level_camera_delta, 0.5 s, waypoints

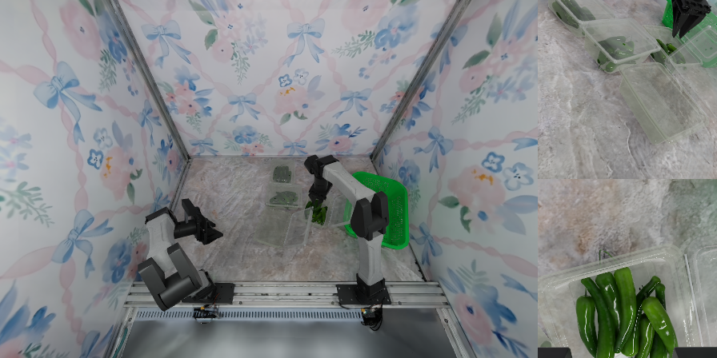R 217 793 479, 19 98 8, 81 -11 -58, 20. L -219 758 331, 80 41 44, 59 -39 -71, 74. Camera 886, 0 78 62, 100 1 0

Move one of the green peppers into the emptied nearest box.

R519563509500501498503 L500500500500500500501
